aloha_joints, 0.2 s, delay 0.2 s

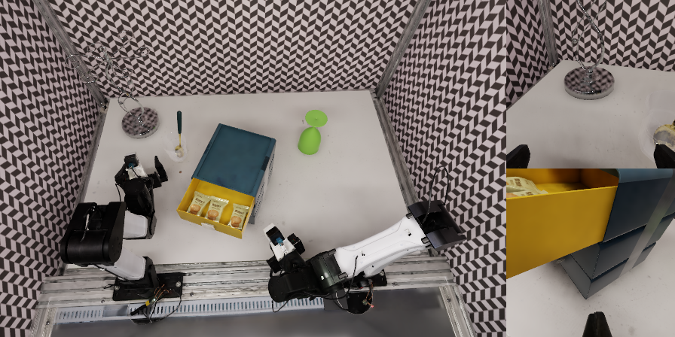R joints 105 63 29 -21 68 43, 96 -56 146, 83 45 -33, 52 -84 16, 0. L joints -2 88 11 68 -14 -3, 361 338 114, 96 23 -16, 23 -97 1, 94. Camera -165 7 971, 50 -3 -87, -5 -100 0
[-0.026, 1.532, 0.200, 1.190, -0.250, -0.047, 0.99, 1.837, 1.098, 0.503, -0.369, 1.181, 0.751, 0.00]

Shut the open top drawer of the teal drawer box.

[-0.026, 1.532, 0.200, 1.190, -0.250, -0.047, 0.99, 1.960, 1.256, 0.711, -0.552, 1.172, 0.831, 0.01]
